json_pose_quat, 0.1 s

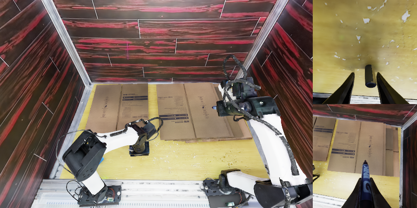R 281 -281 296, 57 4 -82, 9 -100 1, 18. L 186 111 23, -2 2 -100, 1 -100 -2, 49. Camera -120 35 874, 61 -3 -79, -6 -100 -1
{"right": {"position": [0.281, -0.281, 0.296], "rotation": [0.010, -0.953, -0.042, -0.301], "gripper": 0.018}, "left": {"position": [0.186, 0.111, 0.023], "rotation": [0.012, -1.000, -0.004, 0.008], "gripper": 0.049}}

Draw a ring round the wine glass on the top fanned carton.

{"right": {"gripper": 0.000}, "left": {"position": [0.190, 0.107, 0.059], "rotation": [0.000, -1.000, -0.001, -0.007], "gripper": 0.050}}
